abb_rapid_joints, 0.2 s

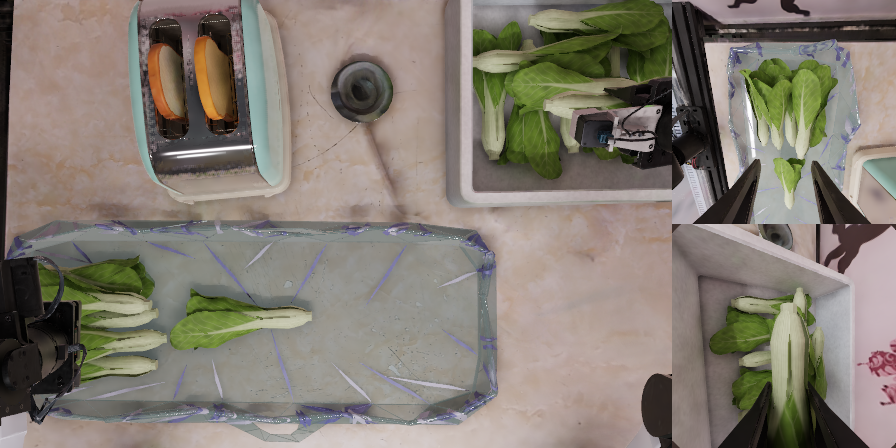R joints -9 135 136 -68 -27 -99, 544 -312 167, 42 40 -82, 89 -1 45, 35. L joints 8 88 80 -82 -11 -82, 255 374 174, -1 20 -98, 100 1 -1, 55. Camera 366 10 953, 4 3 -100, 0 -100 -3
T_ROB_R: MoveAbsJ [-8.9,135.2,136.1,-67.9,-27.1,-98.7], vmax, fine, tool0;
T_ROB_R: g_MoveTo 34.6;
T_ROB_L: MoveAbsJ [8.0,87.6,80.1,-82.0,-10.8,-81.8], vmax, fine, tool0;
T_ROB_L: g_MoveTo 55.5;

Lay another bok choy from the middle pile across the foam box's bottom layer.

T_ROB_R: MoveAbsJ [-9.6,143.8,140.5,-72.2,-27.7,-100.5], vmax, fine, tool0;
T_ROB_R: g_MoveTo 29.9;
T_ROB_L: g_MoveTo 55.3;
